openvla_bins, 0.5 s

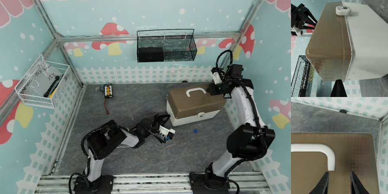R 388 -45 832, -10 3 99, 98 -16 10, 30. L 136 116 839, 80 -45 40, -2 63 77, 0. Camera 884, -1 -62 -78

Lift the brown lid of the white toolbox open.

128 128 128 128 128 128 83 128 128 128 128 128 128 0
